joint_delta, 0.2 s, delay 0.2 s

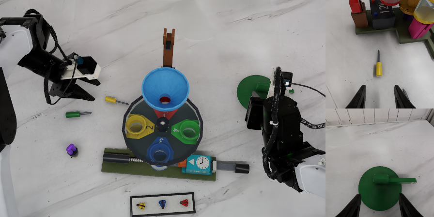R joints 18 83 25 25 22 13, 361 -249 78, 85 -11 -51, -12 -99 1, 56. L joints 0 135 104 -72 46 107, 400 180 49, -17 -72 -67, -97 23 1, 39. Camera -10 16 853, 41 -1 -91, -1 -100 1

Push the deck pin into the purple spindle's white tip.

R500500500500500500501 L504505504494519513501
